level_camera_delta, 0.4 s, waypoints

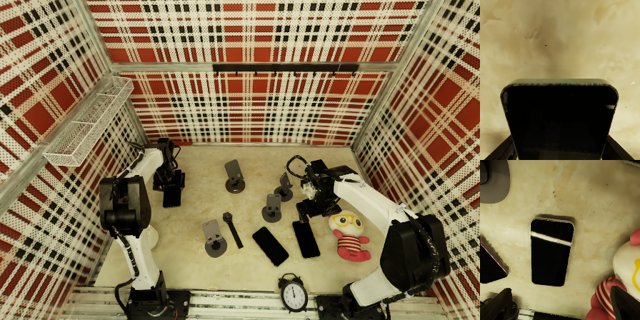R 263 722 361, -1 100 0, 96 1 27, 88. L -293 745 504, -5 100 7, 99 4 14, 71. Camera 841, -1 75 66, 100 1 0

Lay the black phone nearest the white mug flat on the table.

R500500500500500500501 L485578522496507492487
